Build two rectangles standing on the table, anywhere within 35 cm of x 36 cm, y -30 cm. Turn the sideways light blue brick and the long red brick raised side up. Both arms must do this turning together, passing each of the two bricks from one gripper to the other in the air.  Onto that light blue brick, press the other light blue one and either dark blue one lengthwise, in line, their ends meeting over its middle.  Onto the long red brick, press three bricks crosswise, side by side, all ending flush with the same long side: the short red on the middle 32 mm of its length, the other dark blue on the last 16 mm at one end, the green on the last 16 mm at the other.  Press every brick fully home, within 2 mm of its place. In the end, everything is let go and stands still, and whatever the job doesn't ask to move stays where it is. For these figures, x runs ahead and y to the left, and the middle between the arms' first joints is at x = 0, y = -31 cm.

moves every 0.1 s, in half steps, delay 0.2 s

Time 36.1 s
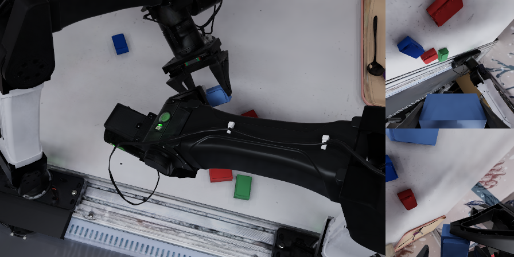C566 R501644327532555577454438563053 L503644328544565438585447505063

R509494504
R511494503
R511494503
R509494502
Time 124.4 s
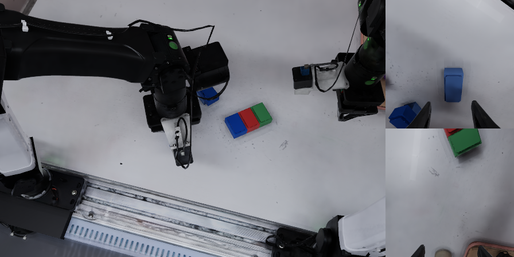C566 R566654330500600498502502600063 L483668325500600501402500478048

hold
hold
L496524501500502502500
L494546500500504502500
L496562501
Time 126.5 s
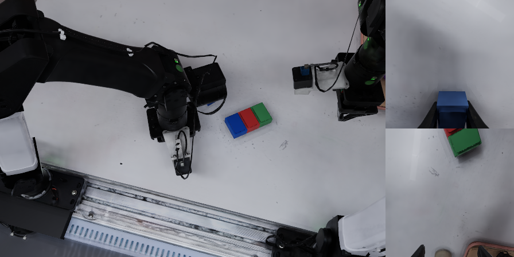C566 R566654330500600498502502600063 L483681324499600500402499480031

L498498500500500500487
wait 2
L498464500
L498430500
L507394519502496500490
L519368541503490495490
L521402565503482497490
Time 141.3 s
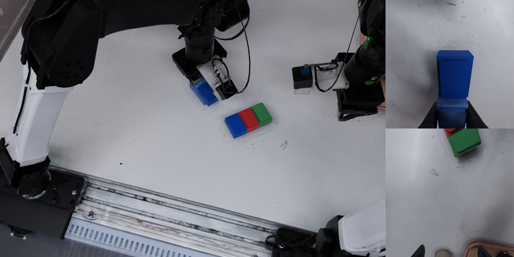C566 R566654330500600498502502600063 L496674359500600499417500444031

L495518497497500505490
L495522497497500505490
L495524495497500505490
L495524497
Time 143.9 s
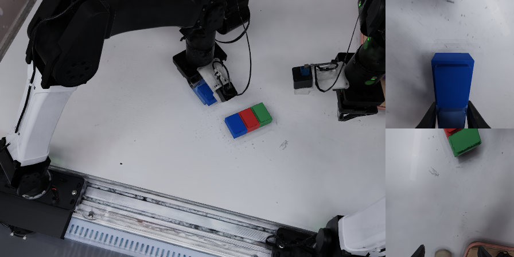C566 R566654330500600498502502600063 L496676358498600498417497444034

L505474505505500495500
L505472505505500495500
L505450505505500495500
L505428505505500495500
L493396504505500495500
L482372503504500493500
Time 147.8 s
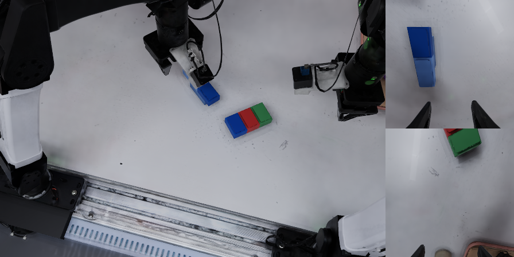C566 R566654330500600498502502600063 L483658356498600499417498444048

done
